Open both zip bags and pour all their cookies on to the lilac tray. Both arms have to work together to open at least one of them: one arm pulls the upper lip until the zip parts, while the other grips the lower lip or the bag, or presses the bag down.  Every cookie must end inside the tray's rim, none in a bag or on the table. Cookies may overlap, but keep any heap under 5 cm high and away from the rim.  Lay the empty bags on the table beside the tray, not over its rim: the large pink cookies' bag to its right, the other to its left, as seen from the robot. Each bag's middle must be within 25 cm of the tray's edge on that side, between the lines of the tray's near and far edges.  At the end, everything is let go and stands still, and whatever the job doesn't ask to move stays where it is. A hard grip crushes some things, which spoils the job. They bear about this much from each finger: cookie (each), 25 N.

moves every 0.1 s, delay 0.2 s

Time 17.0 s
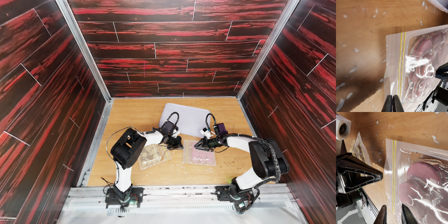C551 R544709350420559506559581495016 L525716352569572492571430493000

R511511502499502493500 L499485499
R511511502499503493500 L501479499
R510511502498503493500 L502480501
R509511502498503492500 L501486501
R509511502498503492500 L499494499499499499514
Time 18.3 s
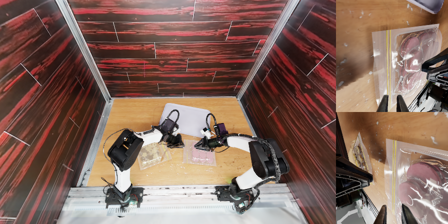C551 R544709350419559506559581496016 L525710352570571492571430493008

R508506499498503493500 L483492500500500500505
R508502497498503493500 L472484500
R508488489498503493500 L450477495501496497506
R509474482498503493500 L436474488501493495506
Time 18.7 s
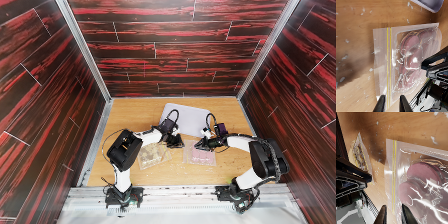C551 R544709350419559506559581496016 L524709352570571492571430494014

R527472481499502499508 L424480479501490493506
R542474484500501507508 L423485478501489492500
R558487488500499512505 L422497476501489491500
R558491486502495517500 L422505475501489490500
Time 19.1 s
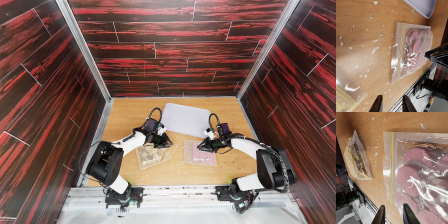C551 R551705346425565509564576491021 L501699349574567503567425502022

R550496487504492518500 L423510473501490489500
R543498488508492518500 L426510471501492488500
R528496491510492515500 L435512471502495489500
R518496495510493513500 L444514469502498489500
